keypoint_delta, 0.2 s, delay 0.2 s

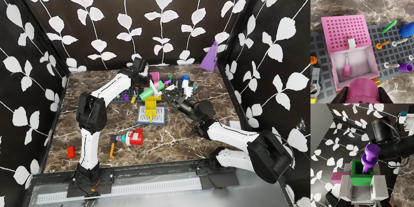R 32 574 432, -82 -25 52, -5 93 38, 31. L -46 738 631, 36 79 50, 93 -29 -22, 38. Camera 880, -1 84 55, 100 1 0

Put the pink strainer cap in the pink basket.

R500500500498528511502471488 L518513522441533489512507471
